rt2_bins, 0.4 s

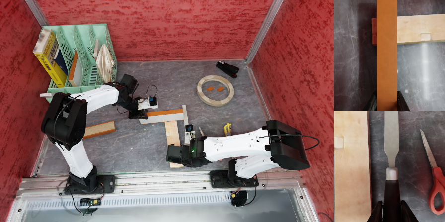R 123 -124 61, 49 -7 -87, 1 -100 9, 22. L 302 73 73, -1 -53 -85, -100 -1 1, 22. Camera -164 -1 848, 53 -3 -85, -4 -100 1

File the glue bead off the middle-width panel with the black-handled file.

0 136 112 128 116 128 112 255 127 127 128 129 128 127 255
